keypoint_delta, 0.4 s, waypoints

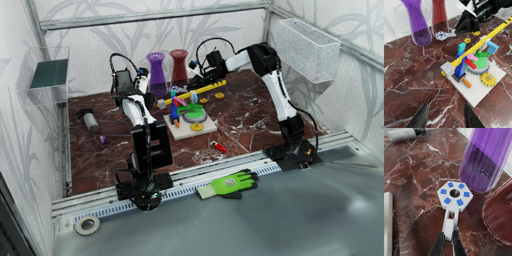R -17 775 1380, -87 48 1, 1 0 100, 10. L -173 643 1055, 28 47 83, 95 0 -32, 41. Camera 861, 0 60 80, 100 0 0

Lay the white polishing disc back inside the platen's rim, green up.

R500499500500498510500498491 L500500500504500499496500501
